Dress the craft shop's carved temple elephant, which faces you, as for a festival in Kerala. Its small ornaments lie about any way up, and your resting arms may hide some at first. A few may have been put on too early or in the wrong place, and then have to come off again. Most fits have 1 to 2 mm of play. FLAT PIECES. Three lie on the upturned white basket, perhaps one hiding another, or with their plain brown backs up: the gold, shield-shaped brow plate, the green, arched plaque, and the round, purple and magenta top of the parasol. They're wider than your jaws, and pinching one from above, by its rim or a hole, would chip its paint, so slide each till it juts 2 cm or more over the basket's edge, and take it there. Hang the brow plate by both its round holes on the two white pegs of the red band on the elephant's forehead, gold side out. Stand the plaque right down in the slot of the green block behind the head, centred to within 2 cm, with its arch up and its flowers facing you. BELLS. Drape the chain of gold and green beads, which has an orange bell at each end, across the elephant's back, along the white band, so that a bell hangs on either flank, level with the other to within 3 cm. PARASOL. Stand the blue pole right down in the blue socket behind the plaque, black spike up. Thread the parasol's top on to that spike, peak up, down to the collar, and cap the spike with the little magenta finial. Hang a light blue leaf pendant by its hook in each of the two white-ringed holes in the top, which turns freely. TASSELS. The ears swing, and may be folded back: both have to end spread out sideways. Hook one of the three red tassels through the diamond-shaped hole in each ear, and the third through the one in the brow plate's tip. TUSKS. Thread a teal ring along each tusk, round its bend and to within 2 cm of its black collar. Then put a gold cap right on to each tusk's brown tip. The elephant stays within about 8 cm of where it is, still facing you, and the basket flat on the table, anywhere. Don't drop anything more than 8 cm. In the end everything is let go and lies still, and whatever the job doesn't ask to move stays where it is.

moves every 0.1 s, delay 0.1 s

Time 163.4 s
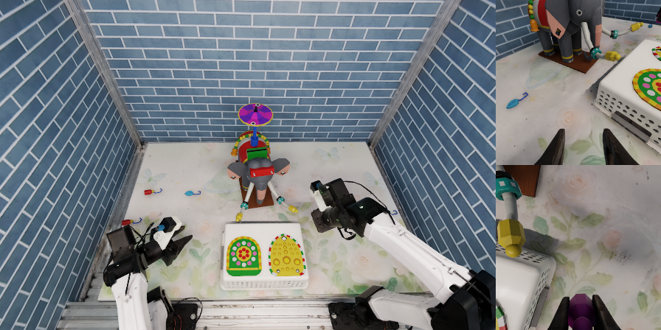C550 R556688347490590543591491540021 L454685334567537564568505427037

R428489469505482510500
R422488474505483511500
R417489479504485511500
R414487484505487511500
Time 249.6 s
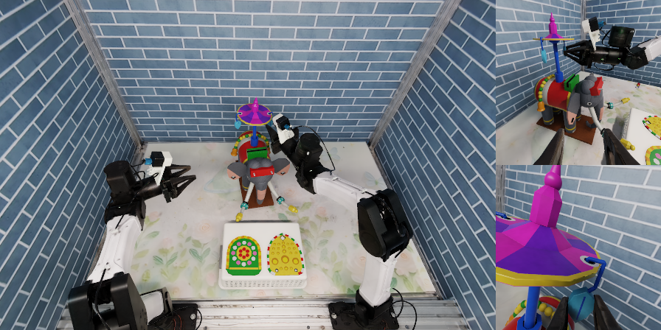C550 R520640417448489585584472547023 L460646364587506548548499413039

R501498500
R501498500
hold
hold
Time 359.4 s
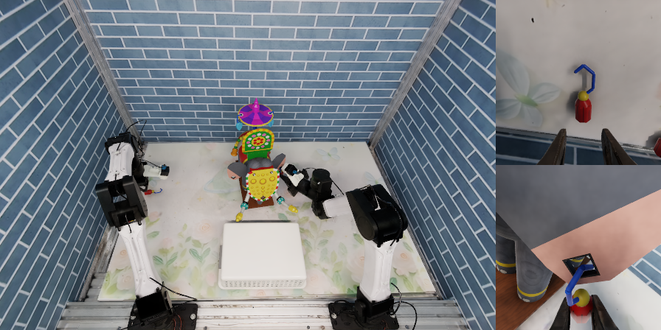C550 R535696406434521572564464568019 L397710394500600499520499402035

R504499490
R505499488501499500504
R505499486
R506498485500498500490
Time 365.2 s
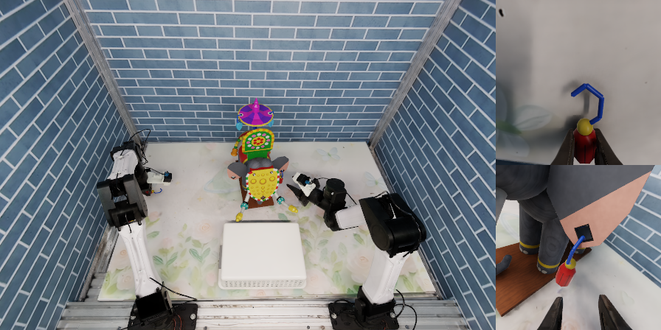C550 R544695394434521572562463569034 L397720394501600500520500402019

L499500499500500500494
L500500499500500500504
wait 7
R502496488493497505500 L501481500501499500500
R504490477486493509500 L502462501502498499500
R510474464482490513500 L516458512511496495500
R514465454479488516500 L529458524520493492500
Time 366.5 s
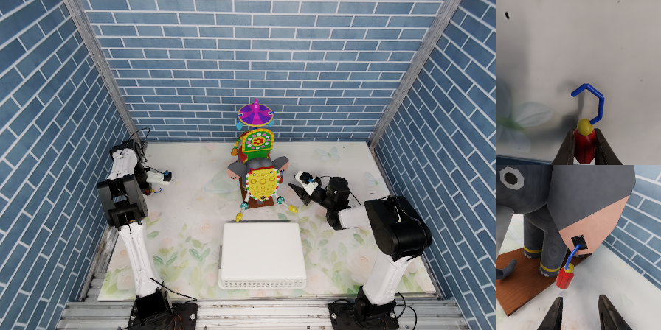C550 R546688391430519569562469572034 L398716395502600502521502402019

R517458450479487516500 L550463521529489484500
R517455451479486516500 L562466520536487479500
R517455452479486516500 L576465514539488472500
R517454454480486515500 L580459515541490468500
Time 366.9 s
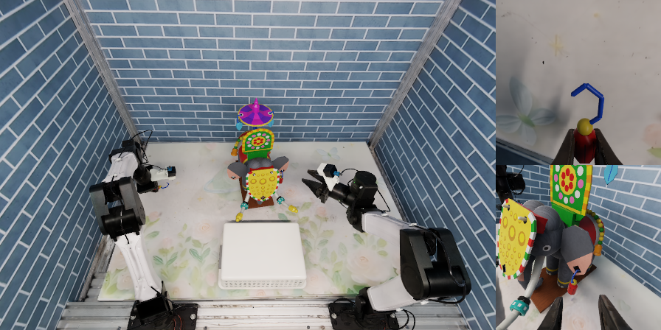C550 R554665378421512560558483579034 L415710391518595524535516408019

R516458460482488513500 L581455514540494465500
R514463465485490511500 L582454511538499462500
R510476473487492508500 L583454507535505461500
R508486481488494506500 L583453502532511460500
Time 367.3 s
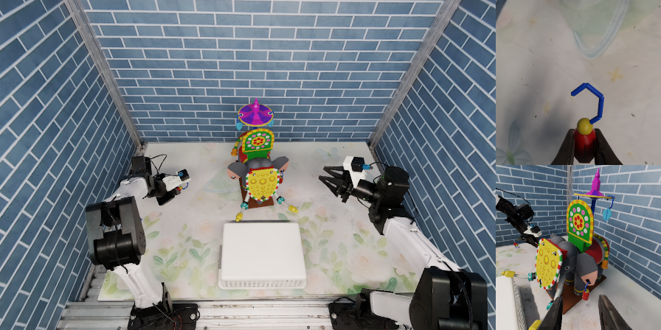C550 R561647368416506554553491584034 L440704385545574550548528417019

R506493489490497505500 L583458498527517461500
R505495495493499503500 L582462493523522461500
R503500498494499503500 L578466490519526465500
R501502500494499502500 L574469487515528469500
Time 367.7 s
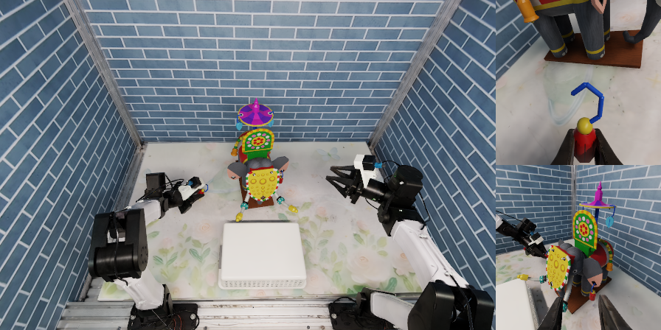C550 R563643365415506552552495586034 L464699380576542550544524414019

R500505501494499502500 L559476497512523477500
R500505502495500501500 L546482506510518484500
R500505502495500501500 L529489518507509491500
R500505502495500501500 L520494527506503496500
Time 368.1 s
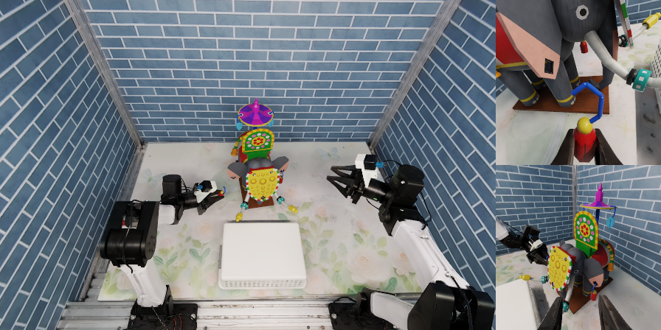C550 R563643364414506551551496586034 L481697378591524535530520407019

R500505502496500501500 L513494527506501499500
R500505502497500501500 L511496522505501500500
R500504502 L508498515504500500500
R500504502 L506499511503499500500
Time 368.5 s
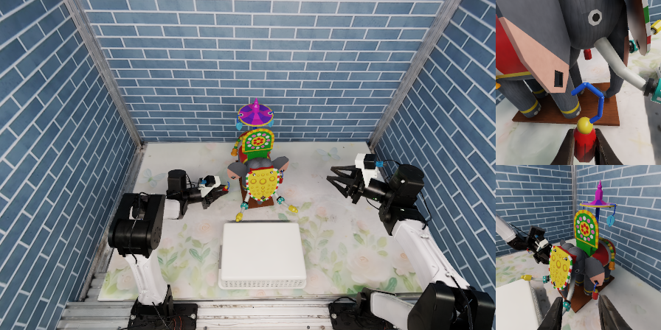C550 R563644365414507551551499586034 L483696383591522534529522407019

R500503502 L504500509503499500500
R500502501 L503499509503499500500
L503500509503499500500
L503500509503499500500
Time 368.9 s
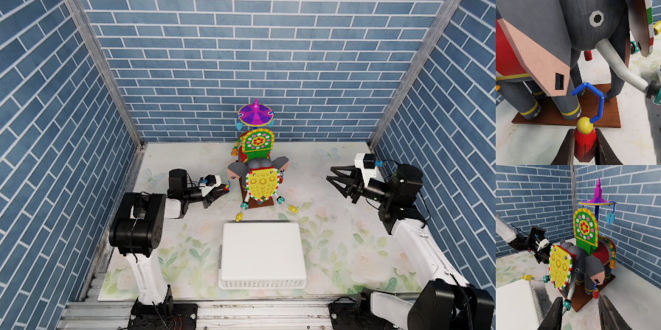C550 R563644365414507551551500586034 L483696383591522534530522407019

L503499508503499501500
L502497506503499501500
L501496504
L500498502
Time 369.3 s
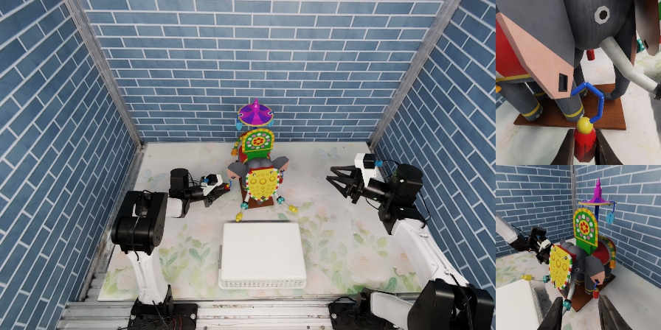C550 R563644365414507551551500586034 L484696385591522535530524408019

hold
hold
hold
hold
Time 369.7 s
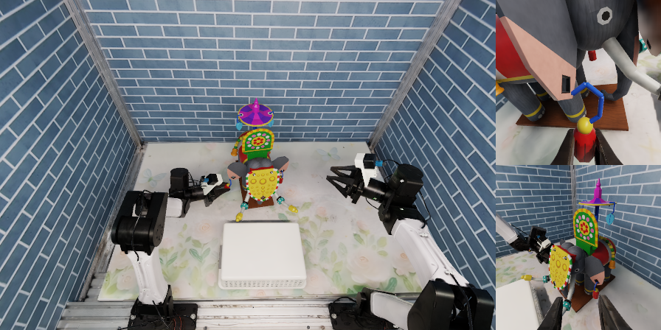C550 R563644365414507551551500586034 L484696386591522536531524408019

L505505501498500503500
L510510502497500506500
L511509504497501505500
L508508505497501504500
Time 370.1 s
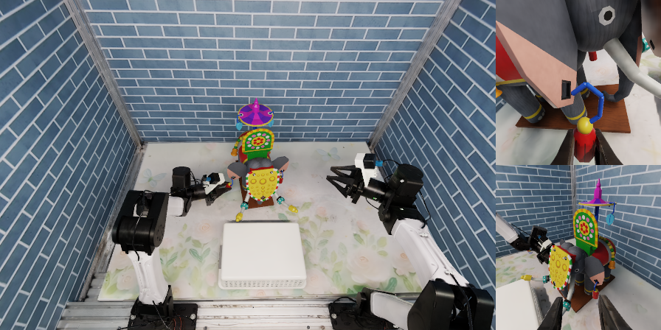C550 R563644365414507551551500586034 L487696387590524535529525408019

L499508507497500502500
L494508508
L495506505497499500500
L496504503
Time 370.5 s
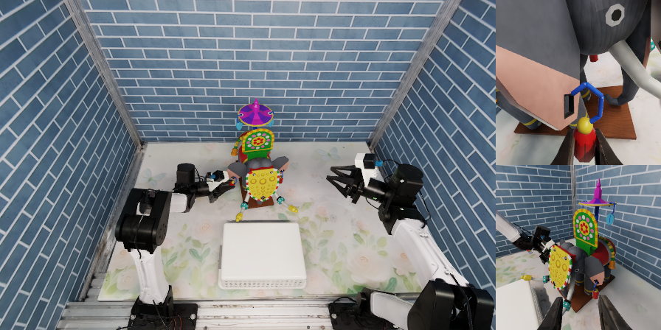C550 R563644365414507551551500586034 L488696389590525534528526408019

L497504501
L497504500
L497504500
L497504500
L497504500
L497504500
L497504500
L497504500
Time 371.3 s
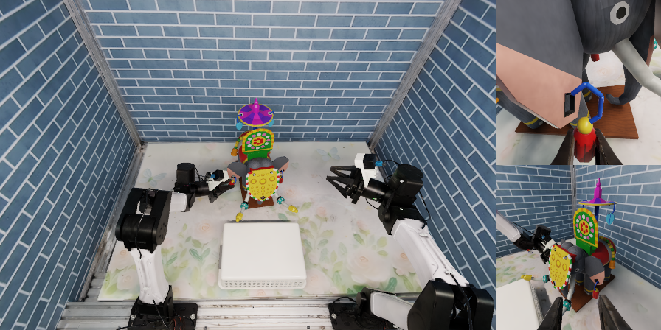C550 R563644365414507551551500586034 L488696389590525534528525407019

L498503500
hold
hold
hold
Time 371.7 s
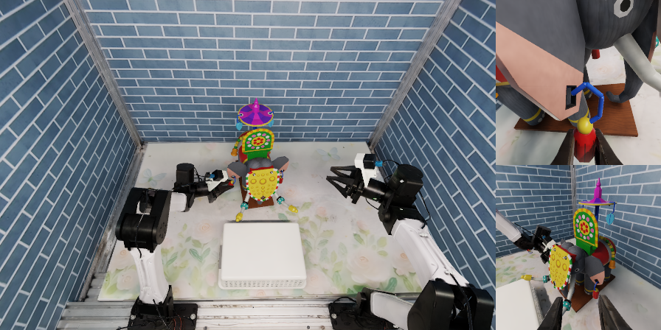C550 R563644365414507551551500586034 L487697389590526535529524407019

hold
L499501500500502499500
L497502499500503499500
L497501500500504499500
L499500499500505499500
L501499499501506499500
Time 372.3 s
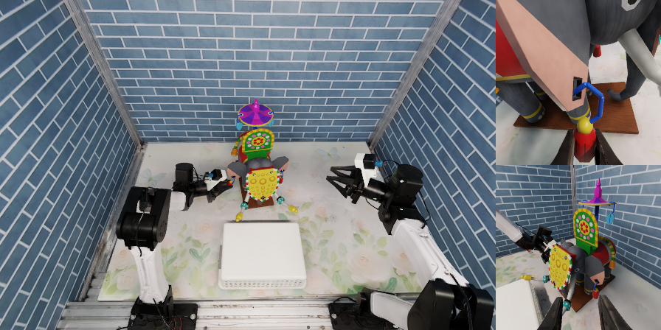C550 R563644365414507551551500586034 L486697390591526534528522407019

L502499498501506499500
L501500498501505500500
L500500499502505500500
L499500500502504500500
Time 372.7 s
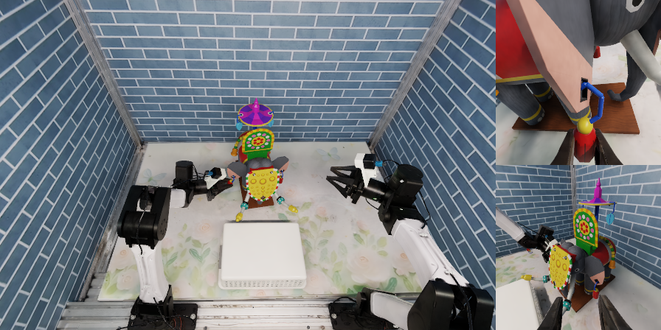C550 R563644365414507551551500586034 L486697391592526531526521406019

L498501502502503500500
L498502502502503500500
L498501502502503500500
L499502500503503499500
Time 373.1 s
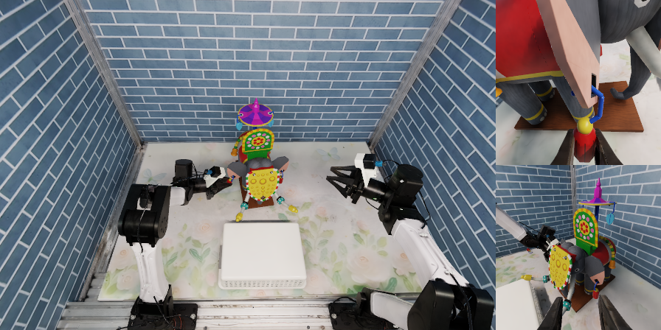C550 R563644365414507551551500586034 L486698393592526530525522406019

L500504498503502499500
L502504498
L503502498502501500500
L503501498
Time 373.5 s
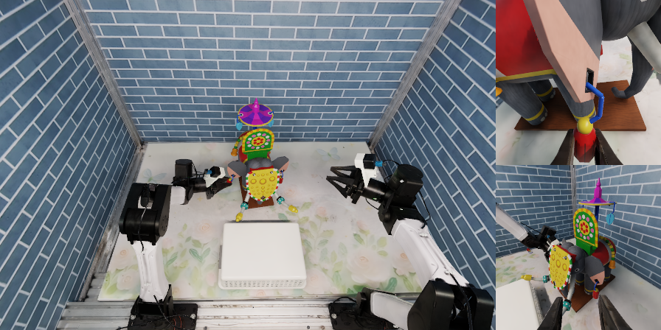C550 R563644365414507551551500586034 L486698393592525530524522406019

L503501497
L503500497
L503500497
L503500497
L503501498
L502501498
L501501498
L500501498
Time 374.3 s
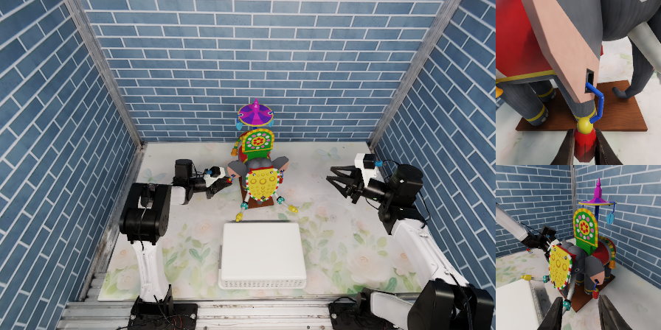C550 R563644365414507551551500586034 L486698393592525530524523406019

hold
hold
hold
L502502497
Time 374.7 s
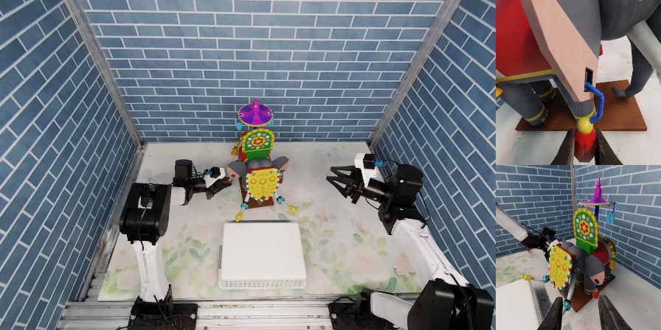C550 R563644365414507551551500586034 L486698393592525530524523406019

L504503495500501500500
L506503494500502501500
L506503494500502501500
L508504493499503501500
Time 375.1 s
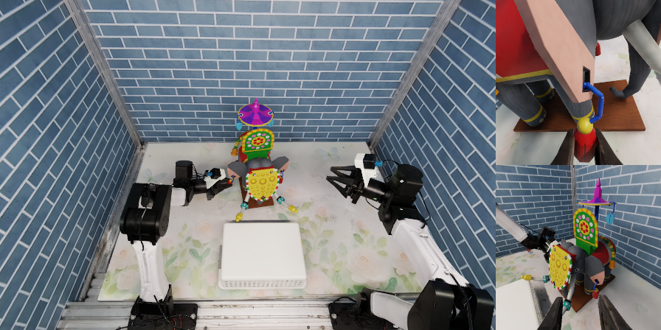C550 R563644365414507551551500586034 L486699393592524530524524406019

L507501492
L506499491499502500500
L505496490
L505495491
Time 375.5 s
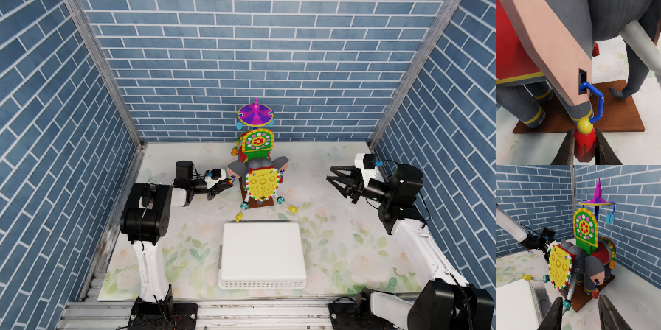C550 R563644365414507551551500586034 L487699392593524529523525406019

L504497495499500500500
L502499498
L500500500498499501500
hold
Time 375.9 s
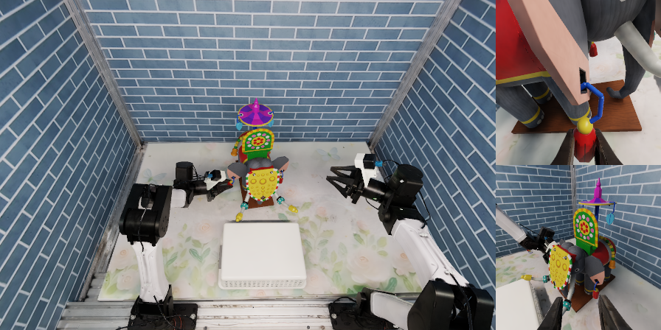C550 R563644365414507551551500586034 L487699391593524529523525406019

hold
hold
hold
hold
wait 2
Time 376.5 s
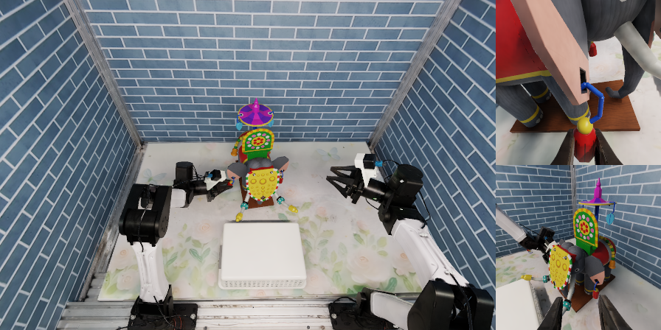C550 R563644365414507551551500586034 L486699391593525529523523406019

hold
hold
hold
hold
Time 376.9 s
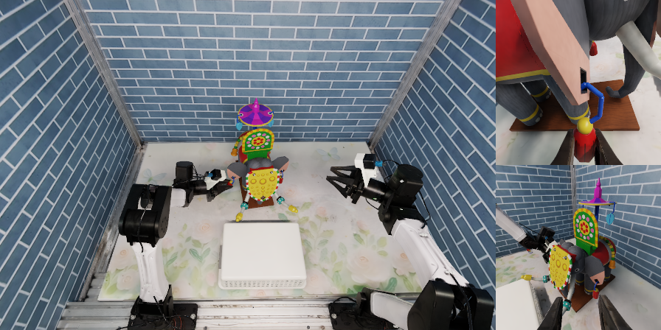C550 R563644365414507551551500586034 L486699391592526529523523406019

hold
hold
L500500500501501499540
L499500500501501499540
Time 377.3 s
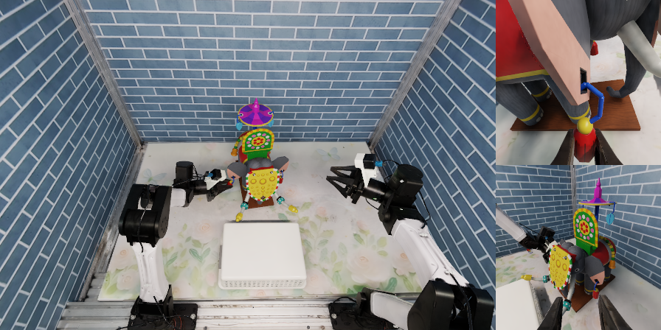C550 R563644365414507551551500586034 L487699391592526529524523406034

L499499500501501499528
L497498501501500499505
L483498493500501499500
L469497484498502499500
